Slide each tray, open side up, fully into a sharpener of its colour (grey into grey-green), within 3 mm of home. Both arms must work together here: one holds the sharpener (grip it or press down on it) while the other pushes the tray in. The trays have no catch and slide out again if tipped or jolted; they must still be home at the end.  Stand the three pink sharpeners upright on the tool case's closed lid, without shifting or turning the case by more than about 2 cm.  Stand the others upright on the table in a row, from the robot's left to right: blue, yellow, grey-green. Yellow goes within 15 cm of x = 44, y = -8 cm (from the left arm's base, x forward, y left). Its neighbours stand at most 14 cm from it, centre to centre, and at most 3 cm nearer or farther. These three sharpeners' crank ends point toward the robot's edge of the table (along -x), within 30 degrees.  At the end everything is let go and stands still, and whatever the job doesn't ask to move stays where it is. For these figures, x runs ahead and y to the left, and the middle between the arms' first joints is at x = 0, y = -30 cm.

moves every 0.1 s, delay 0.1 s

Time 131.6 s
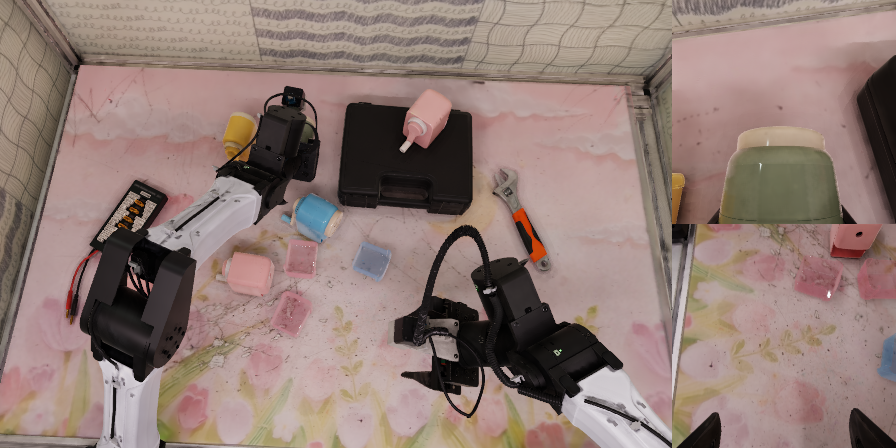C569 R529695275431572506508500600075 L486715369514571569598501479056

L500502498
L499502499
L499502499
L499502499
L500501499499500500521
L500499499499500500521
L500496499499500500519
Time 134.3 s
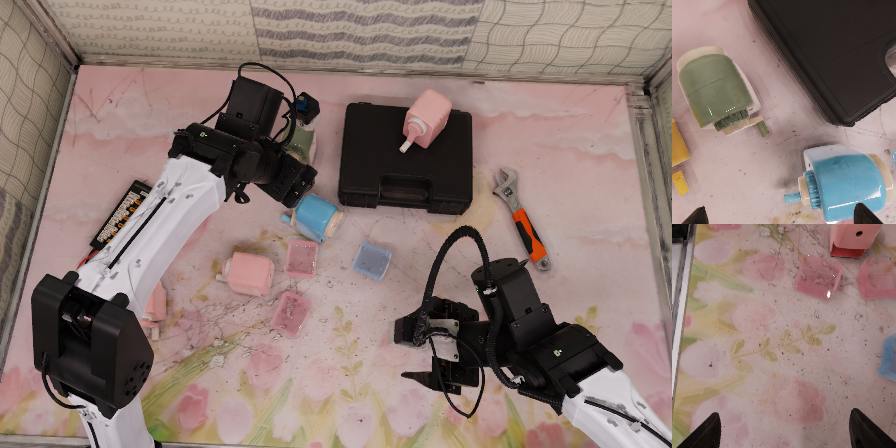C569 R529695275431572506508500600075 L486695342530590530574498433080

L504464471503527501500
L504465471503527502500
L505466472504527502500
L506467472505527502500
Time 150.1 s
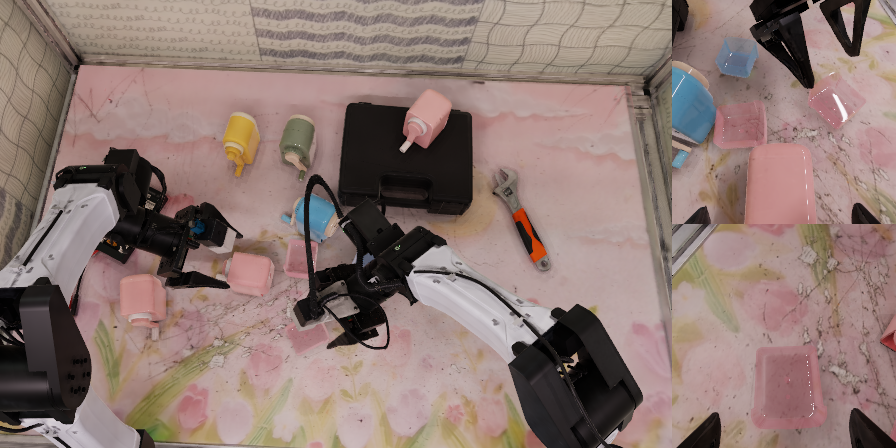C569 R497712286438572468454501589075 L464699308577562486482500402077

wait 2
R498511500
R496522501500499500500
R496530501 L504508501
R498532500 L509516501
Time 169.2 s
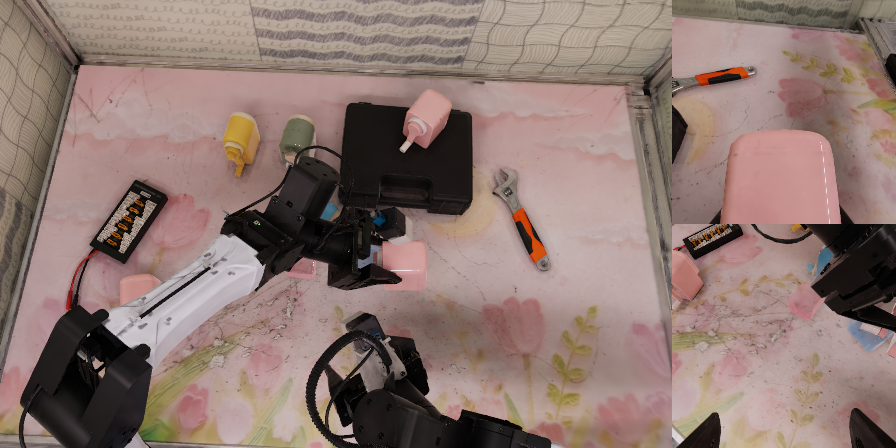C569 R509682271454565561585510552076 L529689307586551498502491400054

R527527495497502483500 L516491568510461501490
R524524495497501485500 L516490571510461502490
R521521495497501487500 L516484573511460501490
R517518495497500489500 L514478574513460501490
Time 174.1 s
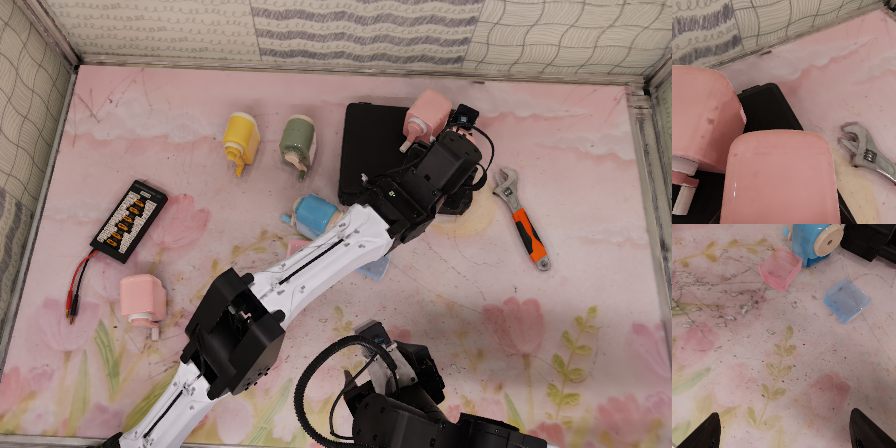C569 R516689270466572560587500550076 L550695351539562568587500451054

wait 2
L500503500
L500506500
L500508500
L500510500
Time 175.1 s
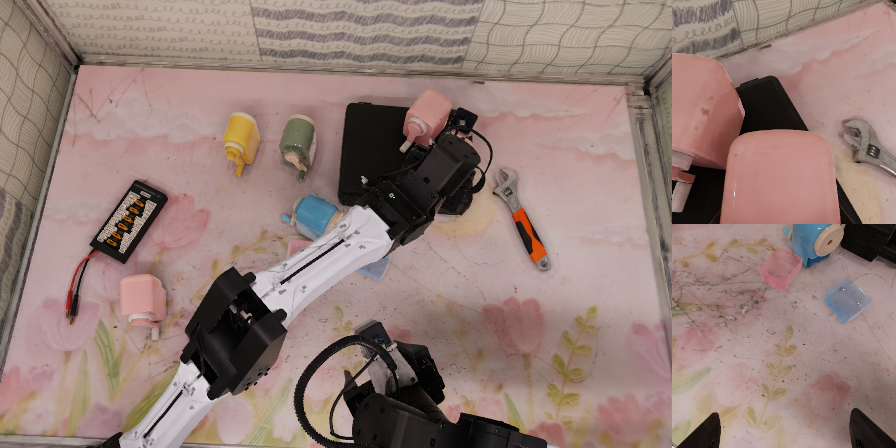C569 R516689270466572560587500550076 L550697351538563568587500451054

L501503501
L501503500
L501502500501500499524
L500500500501500500524
L499497499500500500522
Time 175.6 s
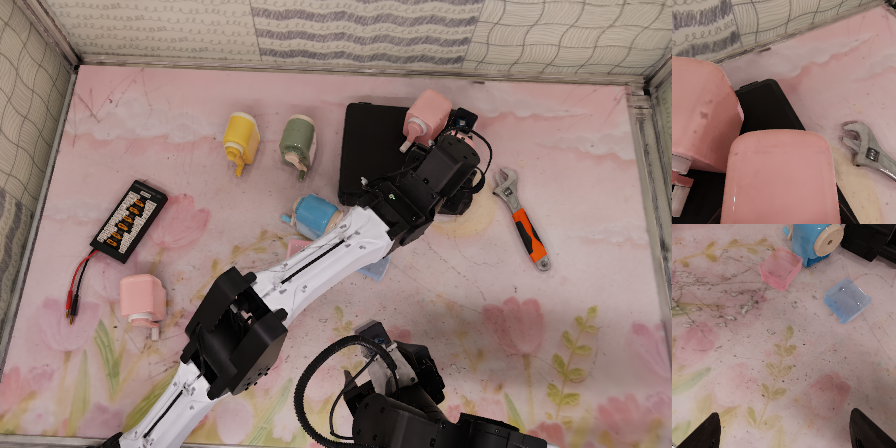C569 R516689270466572560587500550076 L550698351539561569587500451075

L499492499
L495481492
L492470485
L486460476
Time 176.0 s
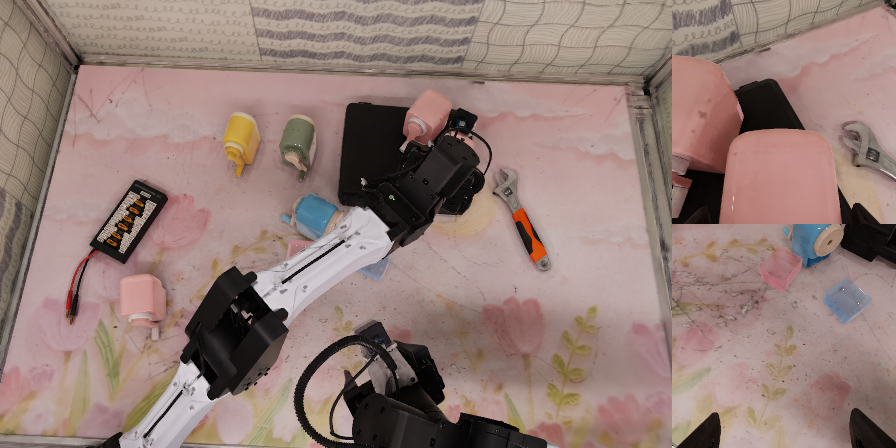C569 R516689270466572560587500550076 L550698351539562569587500451077

L481448470
L482441468
L475453469501497499500
L465471471500494500500
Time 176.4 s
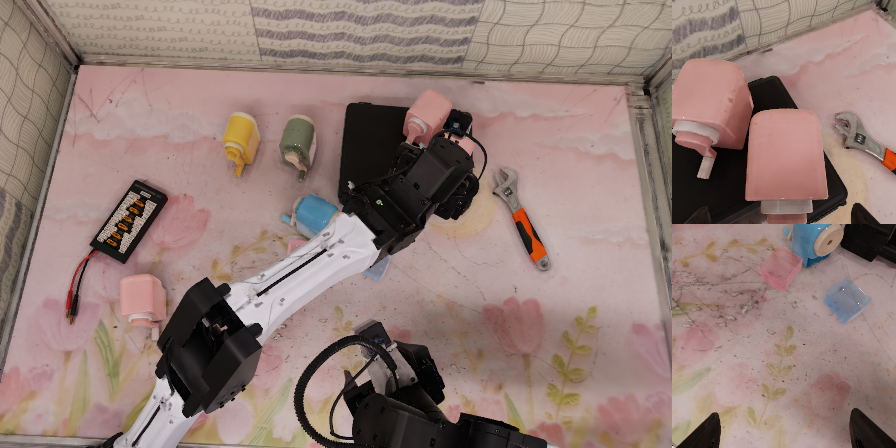C569 R516689270466572560587500550076 L545687344540561568586500450077

L457489472499492501500
L455493477500491500500
L456489480502490499500
L456484483503490497500
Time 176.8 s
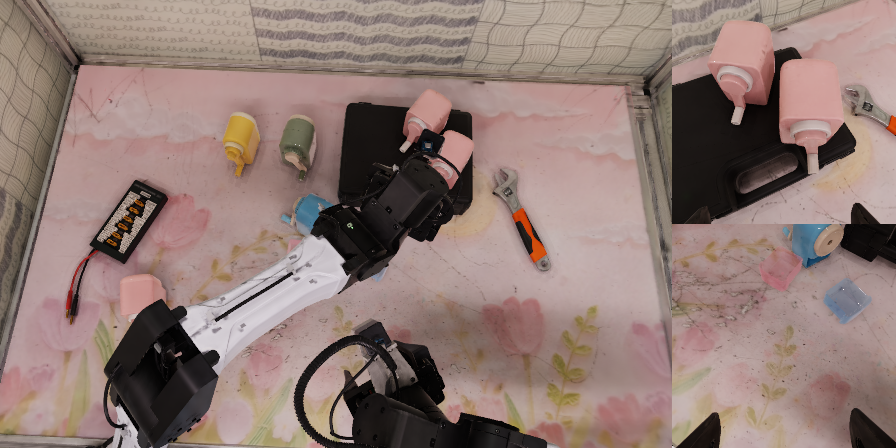C569 R516689270466572560587500550076 L531689334534565568589502454077

L455481485504489496500
L454482486504489496500
L453485487504489497500
L453488486503489498500
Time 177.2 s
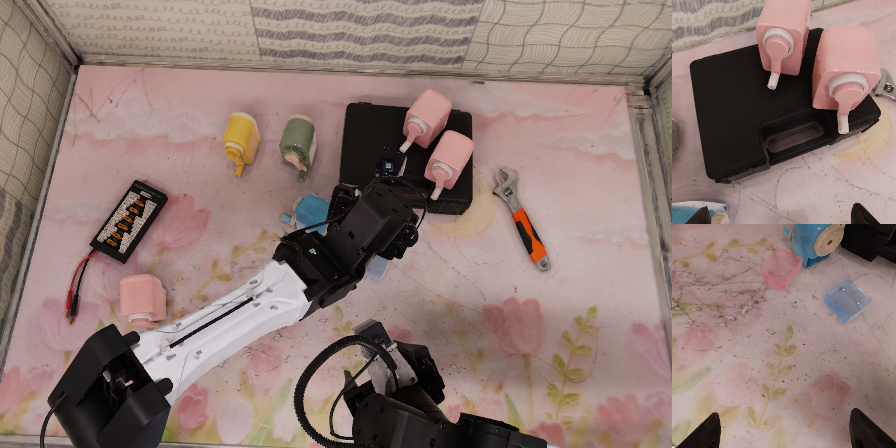C569 R516689270466572560587500550076 L520688328530564570591501460077

L453490485503489498500
L452491485503489498500
L452492485503489498500
L452492485502489498500
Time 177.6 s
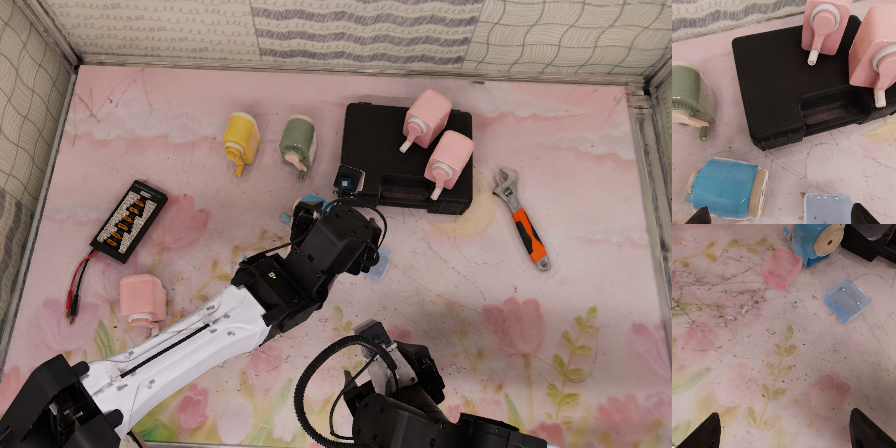C569 R516689270466572560587500550076 L504689322524564573595501468077

L452493485502489499500
R496503506500502500500 L452495484502489499500
R492506511500505500500 L452497483502490499500
R488509515500507500500 L452498482502490500500
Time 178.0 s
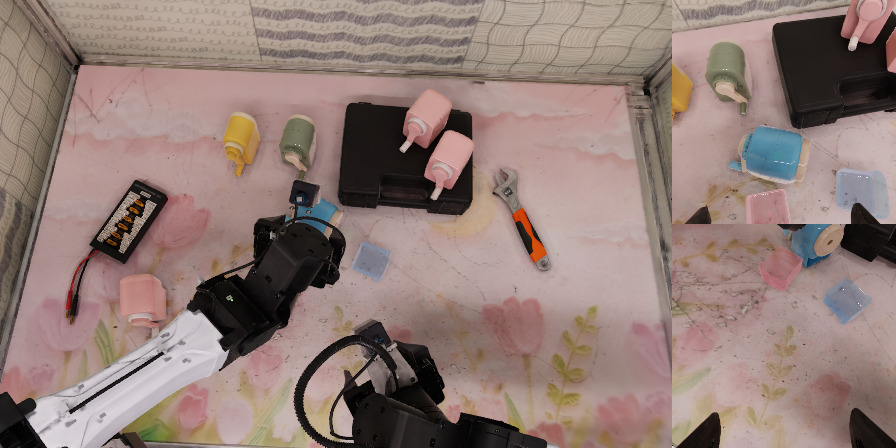C569 R516689270466572560587500550076 L492689318519563575597501475077

R482511522500510500500 L452498482501490500500
R477508528501512502500 L453498482501490500500
R474506532503514504500 L452500481501490500500
R474508535503516504500 L451503480500490501500
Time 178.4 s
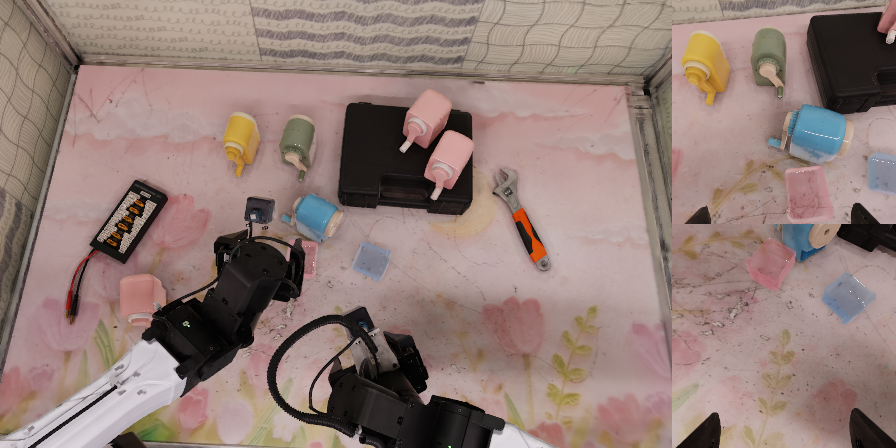C569 R511696276474575561591498541076 L477689313514561578599499483077

R474509537503517504500 L451506478499490502500
R473510539503518503500 L451507478498490502500
R474511539504518503500 L452508477497491502500
R475512538504518502500 L452509476497491503500
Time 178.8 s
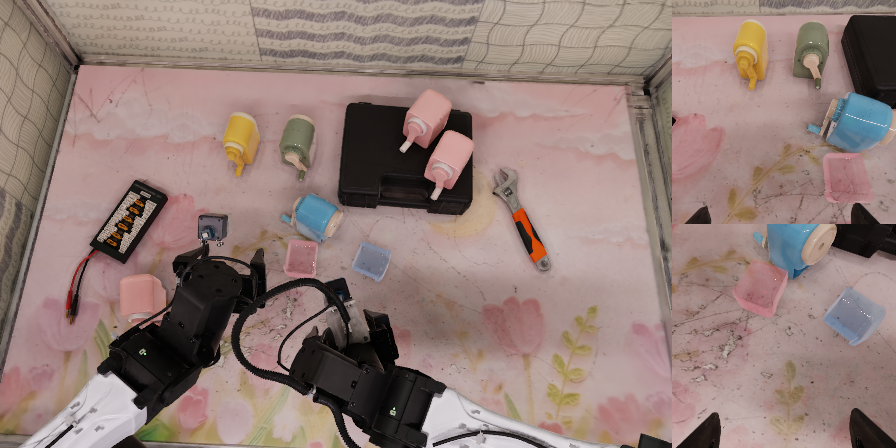C569 R504700286482575564596499529076 L464689309508560580600498492077

R476513537503518502500 L454510475496493503500
R478514537503518501500 L456512474496494503500
R482515535503518500500 L456513474495495503500
R485517532502518498500 L458514474495495502500
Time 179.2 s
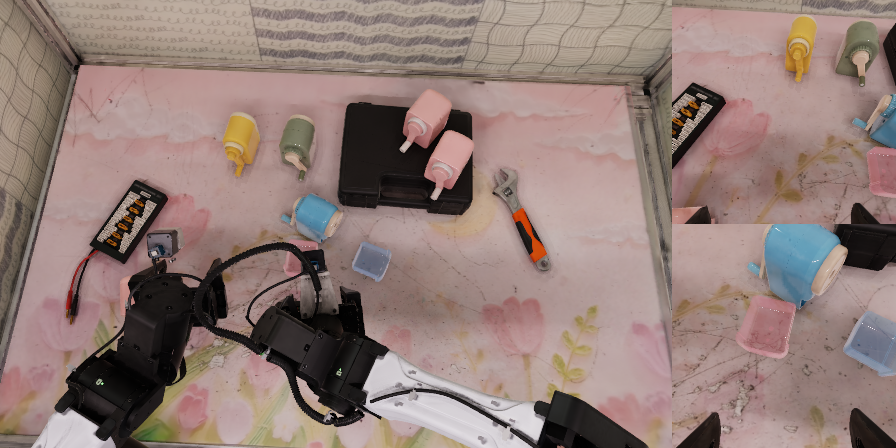C569 R494705299491573568599502511076 L447690303498558581600498504077

R490517528501516497500 L460515474494496502500
R494516523501514497500 L465516474494497502500
R499515518501512496500 L471516476494499502500
R502512513501509496500 L482515481494501502500
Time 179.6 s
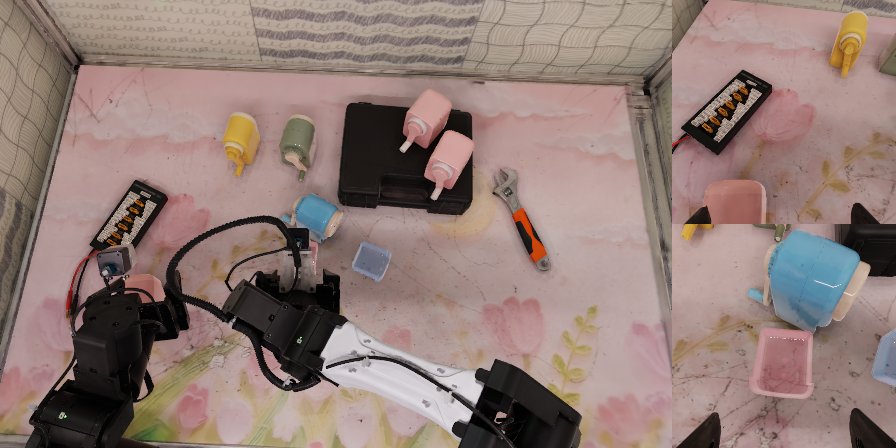C569 R489708306498573568600504499076 L434692298490558581599499513077

R503510510501507495500 L487514484494502501500
R504509508501506495500 L491512486495503500500
R504509508501505495500 L490513486495502500500
R504509507501505495500 L493512487495502500500
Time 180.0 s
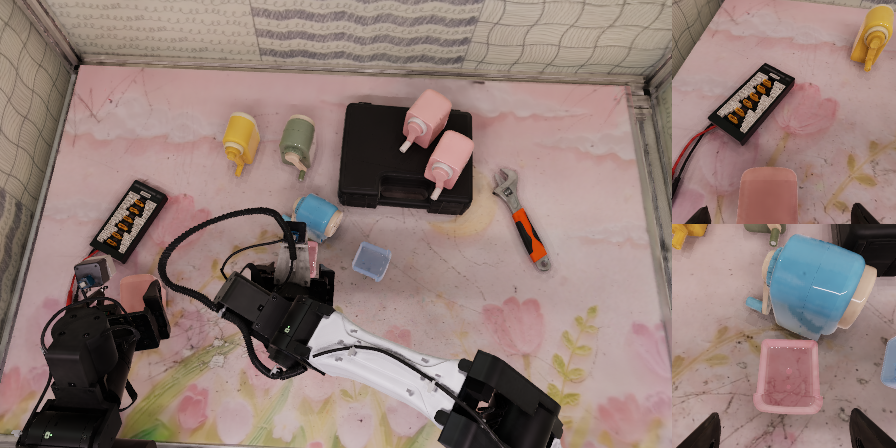C569 R487709309501573568600504494076 L427694295487558580599500516077

R505510506501504495500 L496510489495502500500
R505509505501504495500 L498509491496502500500
R506508504501503495500 L499512492496502499500
R506507504501503495500 L500513492497502499500
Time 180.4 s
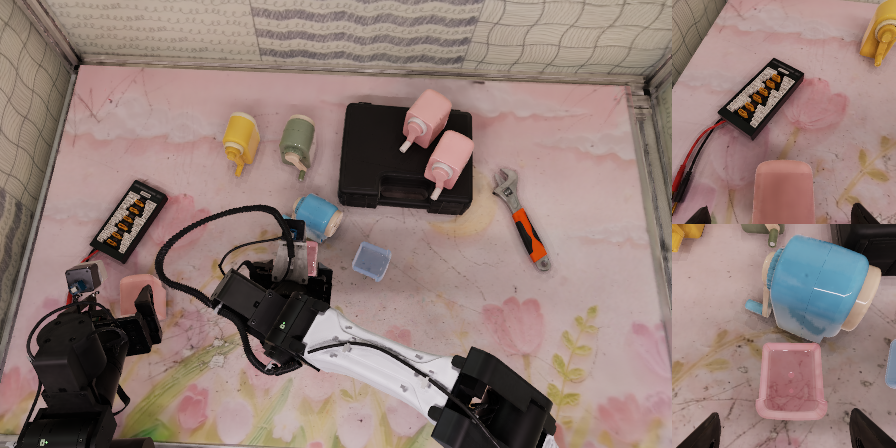C569 R487710309503573568600504492076 L425695294487559580599501516077

R506507504501503495500 L501514493497501499500
R506507504501502495500 L502510495
R506507503501502495500 L502505497
R505505501501501497500 L502501498
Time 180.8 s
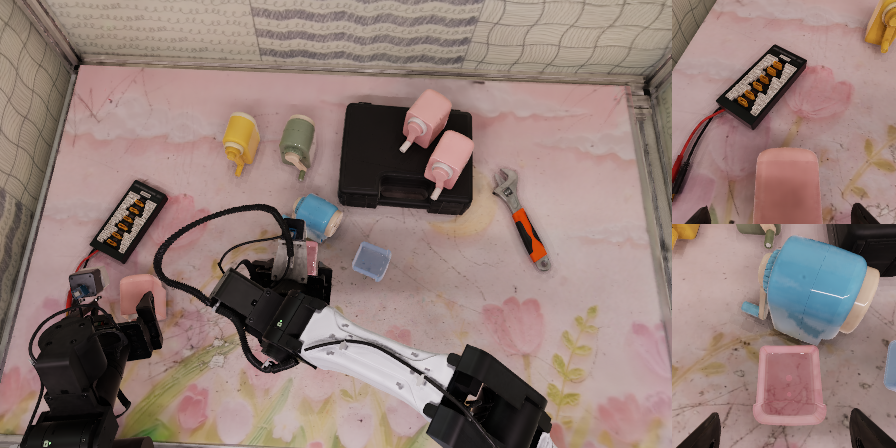C569 R488711310506573568600501490076 L425698292487561578599501515077

R502501501 L502500498
R500499500 L502501498
L501501498
L501501498
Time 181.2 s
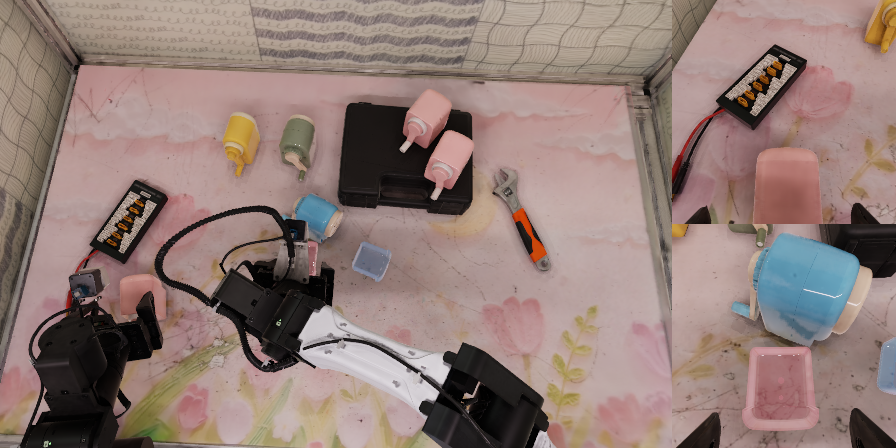C569 R488712310508572569599499490076 L425698292487561579599500515077

L501502498
L501502498
L500502498
L500503498
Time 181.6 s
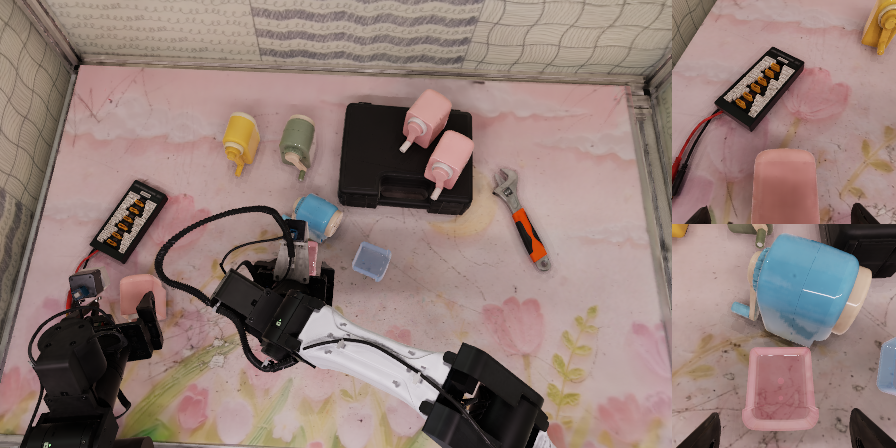C569 R488712310508572569599499490076 L425698292488560579599500515077

L500502498
L500502499
hold
hold
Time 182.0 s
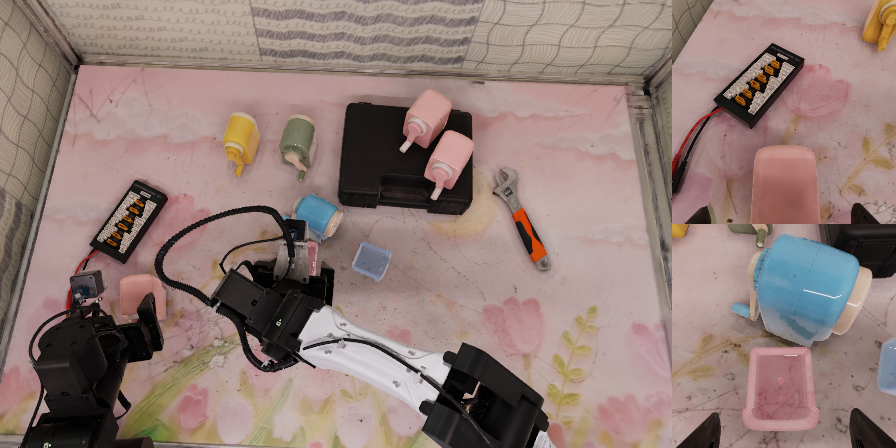C569 R488712311507572569599500490076 L425698292488561578599500515077

hold
R499511501499501500500 L500509504
R498522502 L500518508
R498522502 L500516508
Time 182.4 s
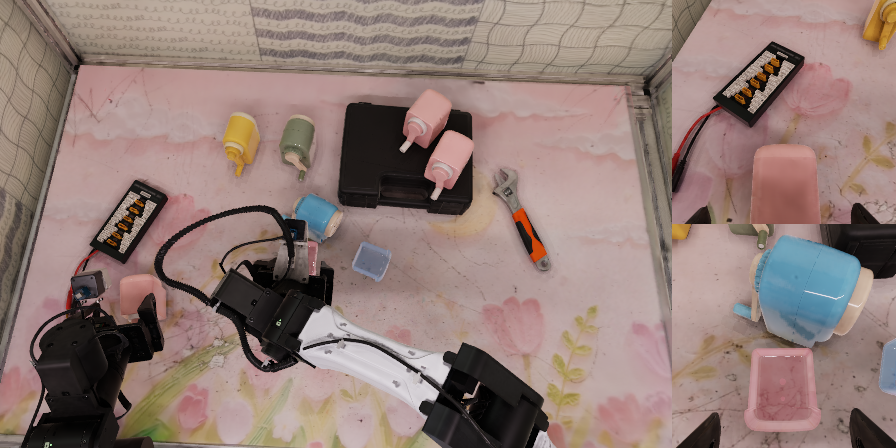C569 R488712311507572569599501489076 L425700292488562578599500515077

R499527501 L500513510
R500526500 L499506512506500501500
R500523500 L499506512506500501500
R500520500 L499507510505501501500
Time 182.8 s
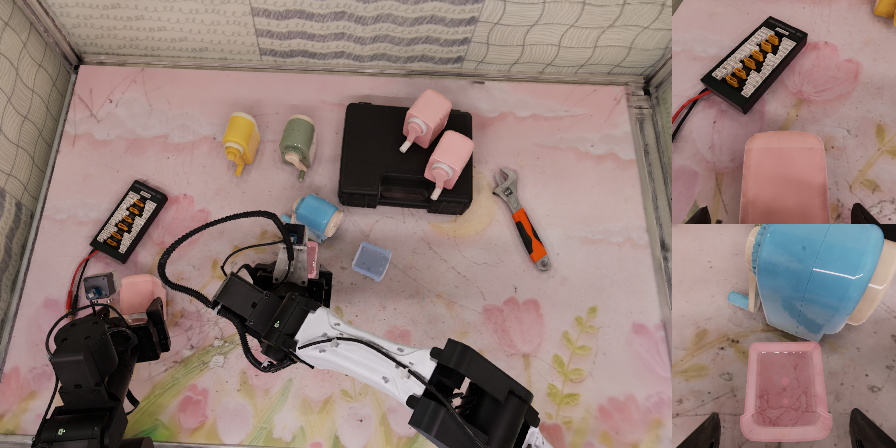C569 R487718311507572569599500489076 L425708292489565575599500515077

R500516500 L499503509506500501500
R500514500 L500500509506501501500
R501513500 L500499508506500501500
R501513500 L500497508505500501500
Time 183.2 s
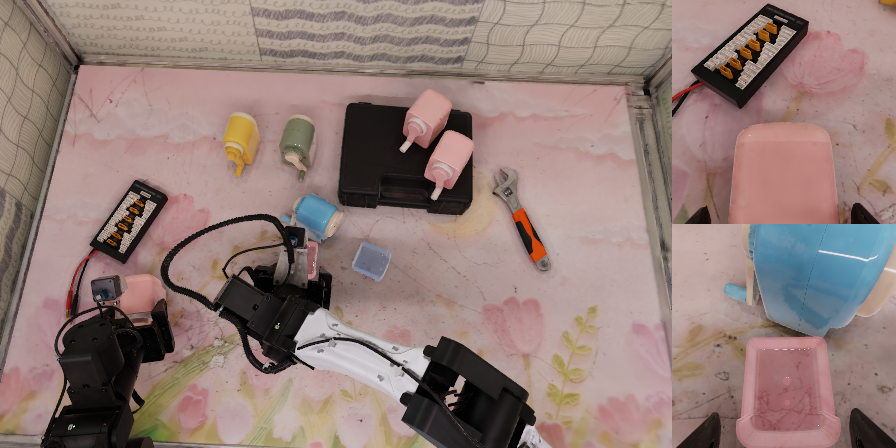C569 R487721311507572569599501489076 L425713293489564576599501514077

R502512500 L500499507504500501500
R502511500 L499500506504500501500
R502510500 L499501506504500500500
R502509499 L499499505504500500500
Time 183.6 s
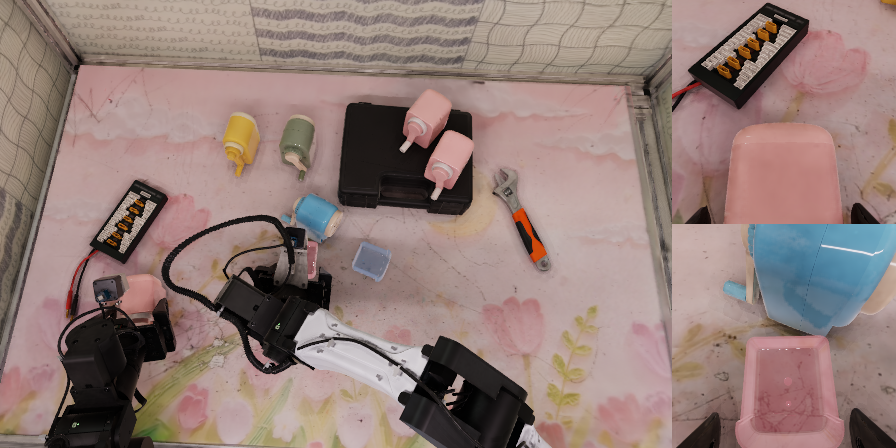C569 R487721311507572570599501489076 L425714293489564576599501514077

R502509499 L500495506504500501500
R502508499 L500493506504500501500
R501506499 L499494505503500501500
R501503499 L499495505
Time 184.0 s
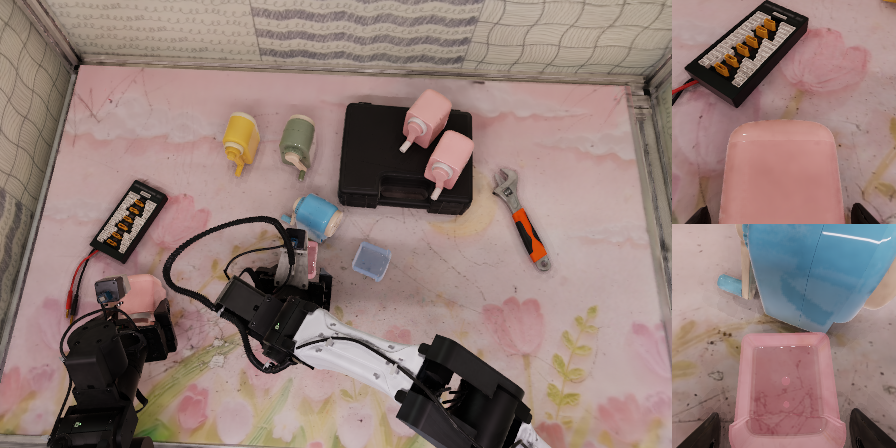C569 R488723311508572569599500489076 L425715294489563577599500514077

L499495505
L499495504
L499496503
L500496502
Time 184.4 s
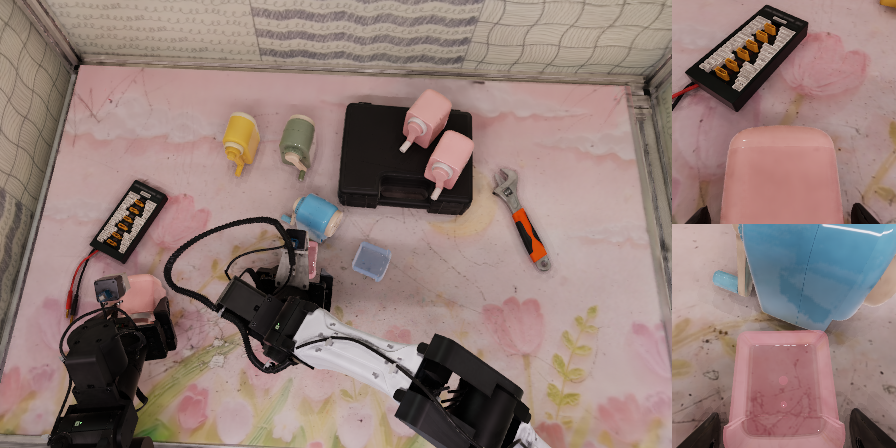C569 R488724311508572569599500489076 L425714294489562578599500514077

L500497502
L500498501
hold
L499498501
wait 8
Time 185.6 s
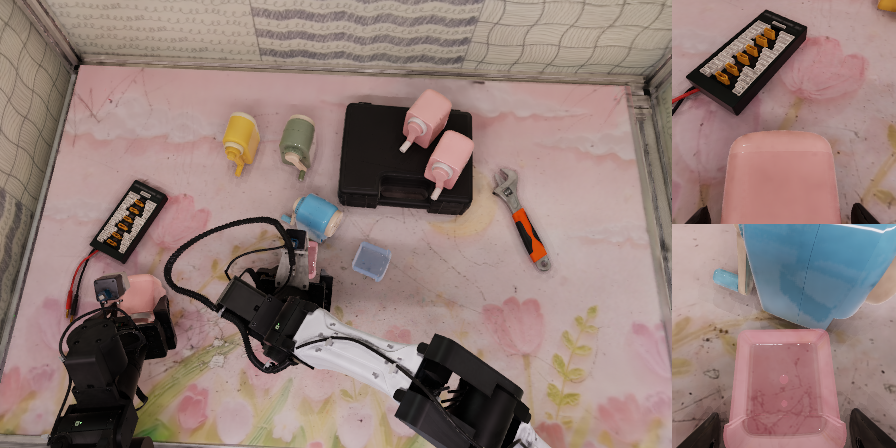C569 R488724311508572568599500489076 L425714295489561578599501514077

hold
R500499500500501500460
R500499500500501500460
R500499500500501500460 L501500500500500500460
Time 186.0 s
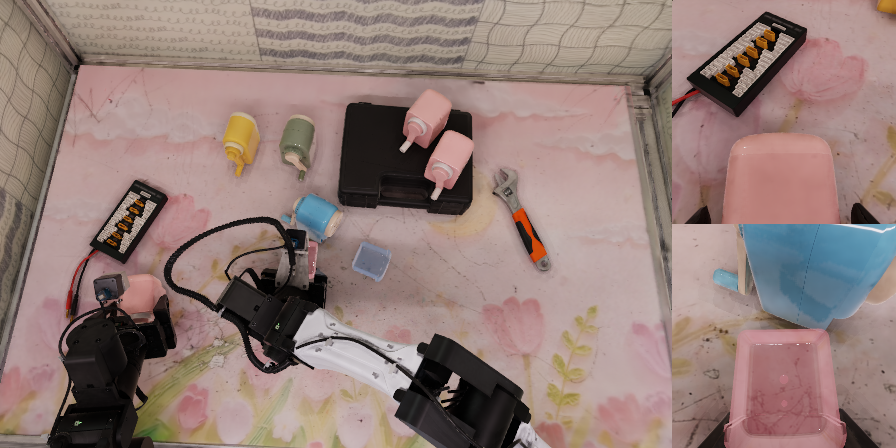C569 R488724311508572568599500489056 L425714295489561578599501514077

R500499500500500500460 L501500500500500500460
R500499500500500499460 L500501499500500500460
R500499500500500499460 L500501499500500499460
L500501499500500499460
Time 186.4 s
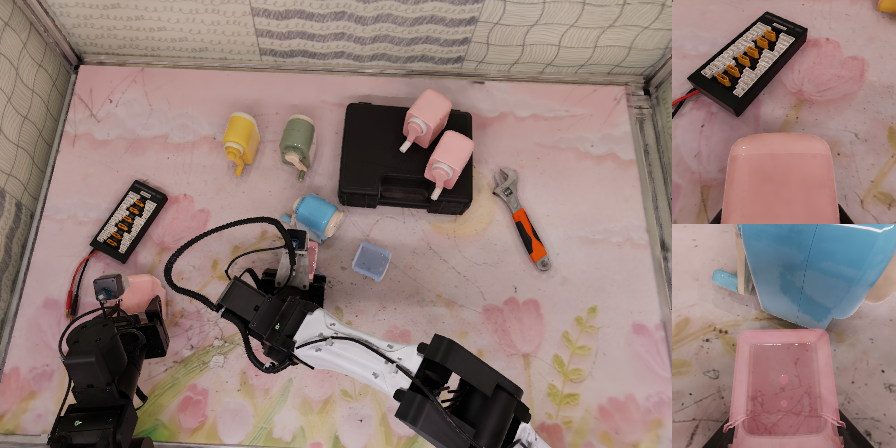C569 R488724311508573568599500488054 L425714295489561578599501514054

L501501499500500499460
R499491501
R499483501
R498468502 L500494499
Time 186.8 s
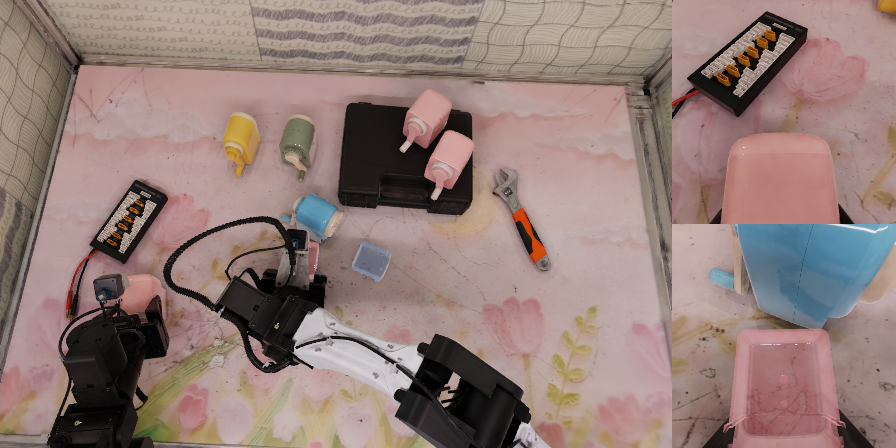C569 R488723311509573568599498488054 L425714295489561578599501514054

R498454502 L501486499
R498443502502500502490 L503480499499502500490
R499435501502500503490 L505476500501504500490
R500431500503500504490 L507477500500506500490
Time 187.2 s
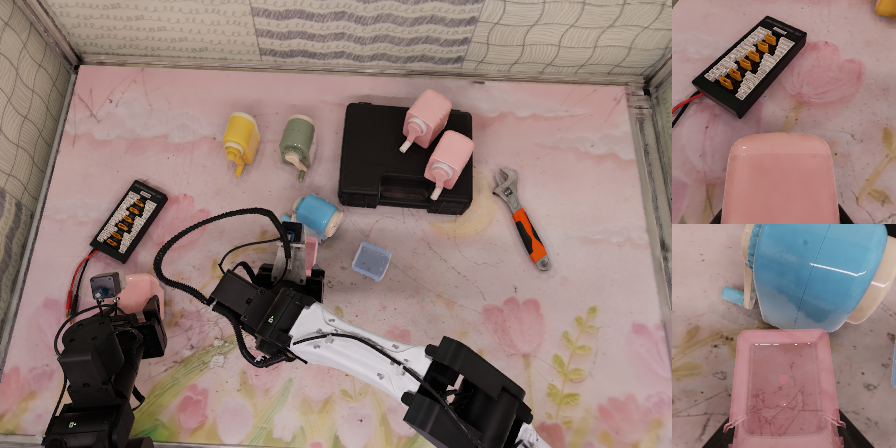C569 R488716311511574567599496488054 L425710295489562578599501514054

R502447500502500503490 L507486499499506500490
R511454493502496502490 L514490498499510500490
R519459485501491501490 L519492498500514500490
R523458481501488501490 L522490499501517500490
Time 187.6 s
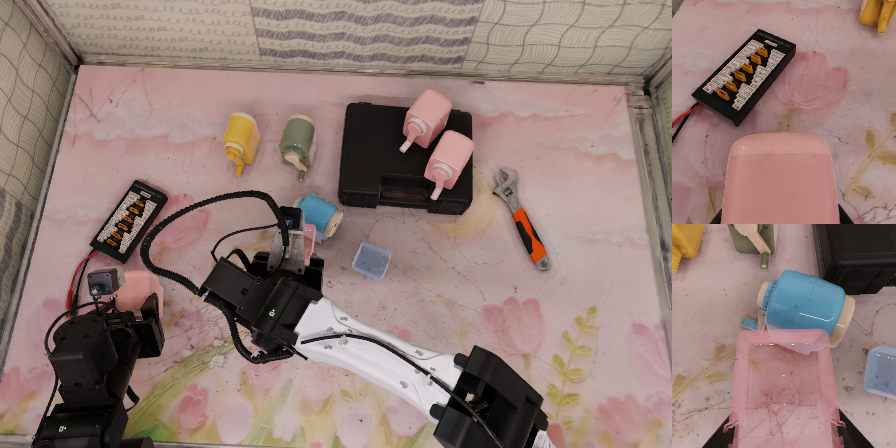C569 R489703310509573568599498489054 L427706294493562578600501509054

R523460477501484503490 L526487501502520500490
R520467475502480505490 L529486502502522499490
R517479475501480504490 L528487501502521499490
R515484474501479504490 L529487501503522499490
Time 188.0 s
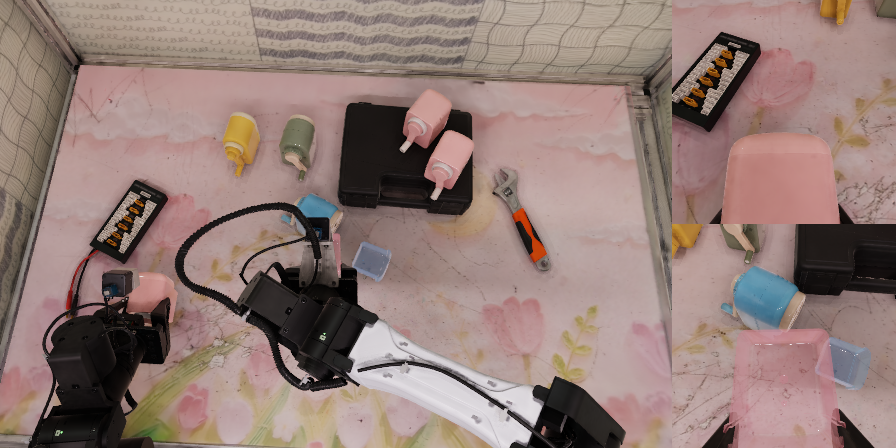C569 R502694301501574567600495504054 L434704293507563577600501490054

R513487474502477505490 L530487500503523500490
R512489475502479505490 L528488500503521500490
R512487474502478506490 L529486500503522499490
R511486474502477507490 L530487500503523499490
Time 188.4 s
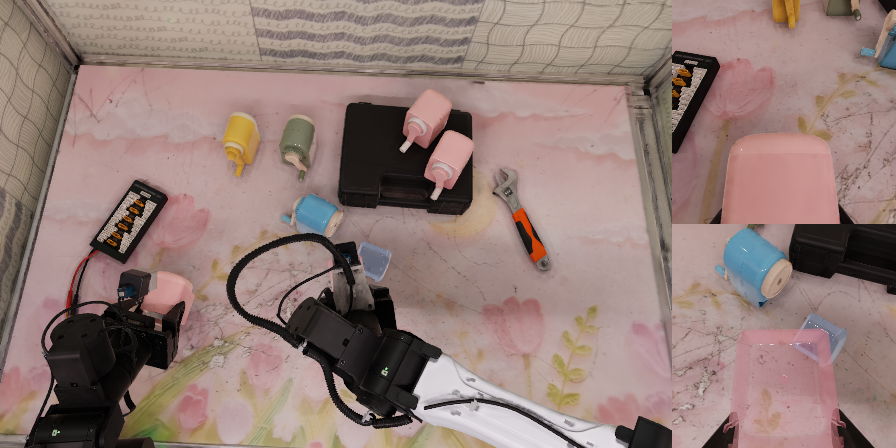C569 R510693293490575565598495521054 L440702293521562576596501472054

R512490475502478506490 L528489500502521499490
R514490474502478505490 L529488499503522499490
R514491473502477505490 L530487499503523498490
R513493475502479505490 L528487499503521498490
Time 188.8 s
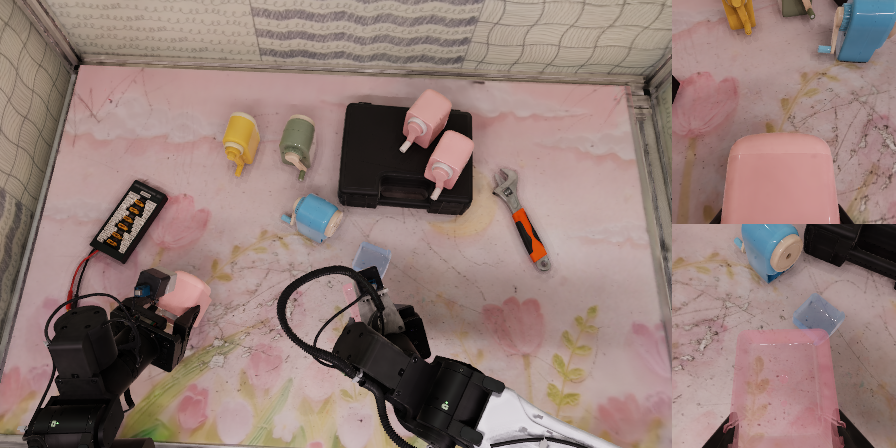C569 R518693284477576561592497540054 L447701292534563570589501455054

R516493474502478505490 L529487498503523498490
R517494473502477505490 L531487497504524498490
R516496475502479504490 L528487497504522498490
R517497472501478503490 L531486497504523497490
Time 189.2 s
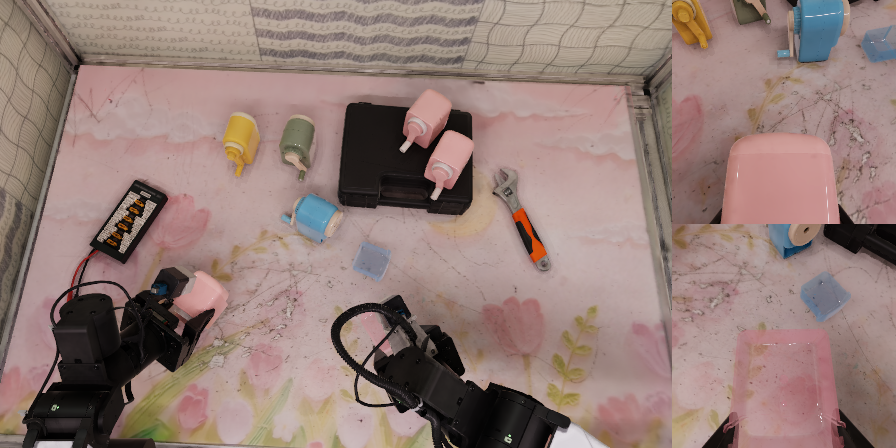C569 R526692275464575556583499555054 L454700292547563561579500439054

R520500470501477502490 L532485496503524497490
R518503474500480501490 L528486497503521497490
R516503475500481501490 L530486495503523497490
R513504475500481501490 L532486494503525497490
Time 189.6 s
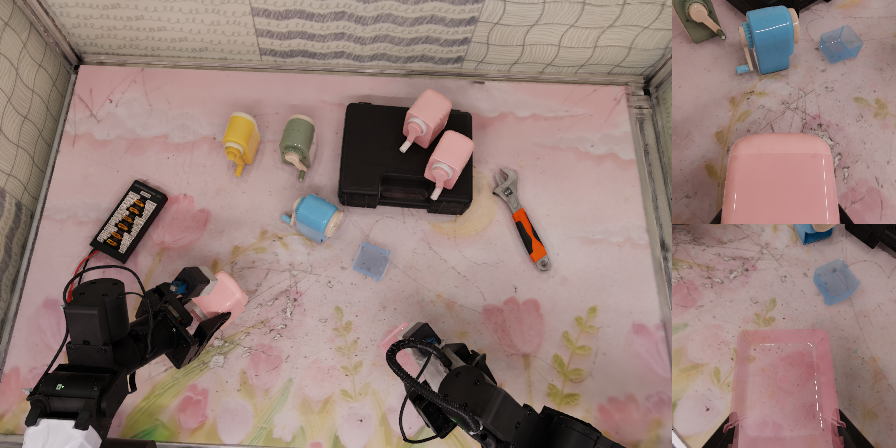C569 R533691268454574549573500568054 L460698292558563552567501426054

R512506477500483500490 L537486493502529497490
R509504481500485501490 L538485493502530496490
R502502487500489501490 L538485491502531496490
R498502492500492501490 L538485490502531495490
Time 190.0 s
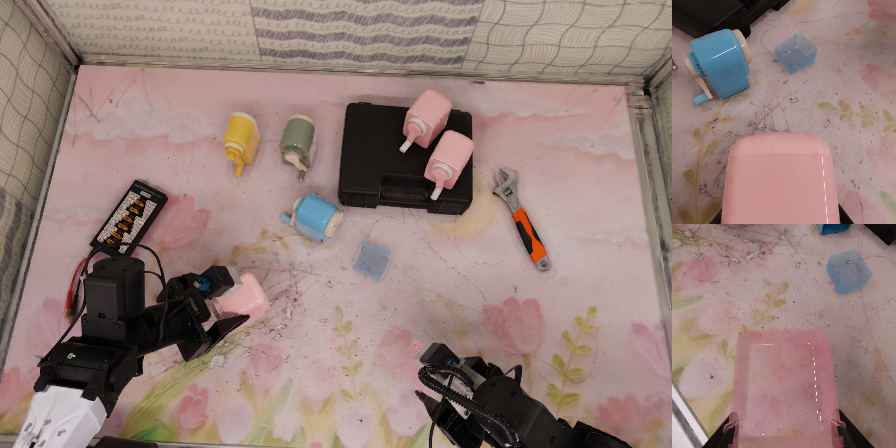C569 R538692263450574544566499575054 L470695291569563536545501411054

R496502494500494502490 L538486489501531495490
R495500496501495503490 L537486487501531495490
R495500497501495503490 L536486486500530495490
R495499497501496503490 L536486485499530495490
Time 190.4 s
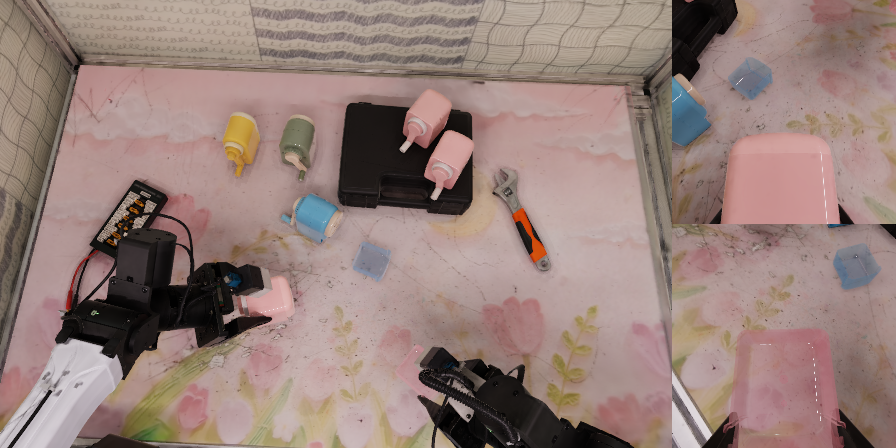C569 R538693262450576542564499577054 L480693291576563516519502402054

R495497499502497503490 L535487484498530495490
R495496500502498503490 L534487484498530495490
R496496501502499503490 L533488482497530495490
R497497502 L532487481496530494490
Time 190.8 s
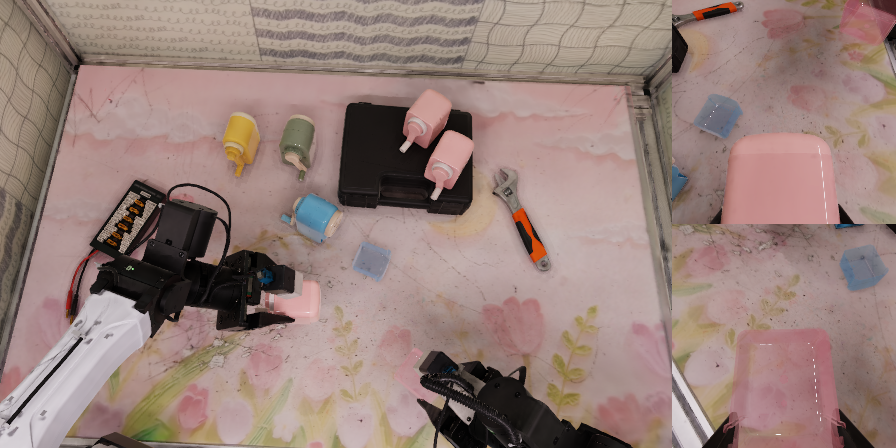C569 R537693262448574541562500579054 L491690291578563495491504400054

R498498501 L532487480495530495490
L529488479494529495490
L520490479493522495490
L516491478492519495490
